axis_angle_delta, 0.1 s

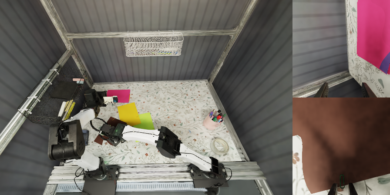R 202 245 24, 25 29 -92, 78 -63 1, 17. L 474 334 163, 88 -10 -46, -45 5 -89, 46. Camera -79 23 821, 62 2 -79, -1 -100 -3

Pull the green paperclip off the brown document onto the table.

right position: 0.0 0.4 -0.6; rotation: 0.68 0.20 0.71 1.2; gripper: 1.7
left position: 0.0 0.0 0.0; rotation: 0.99 -0.06 0.12 0.1
